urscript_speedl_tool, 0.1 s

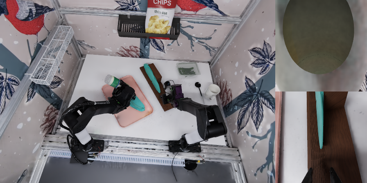R 203 923 490, -34 75 57, 93 17 33, 24. L -112 823 527, -29 27 92, -61 69 -39, 62. Camera 969, 2 87 50, 100 -2 0

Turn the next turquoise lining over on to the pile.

speedl(in_tool([-0.016, 0.043, 0.023, -0.01, 0.04, 0.11]), a=5) # right
rq_move(189) # right
speedl(in_tool([0.012, 0.014, 0.003, -0.02, 0.07, 0.13]), a=5) # left
rq_move(198) # left
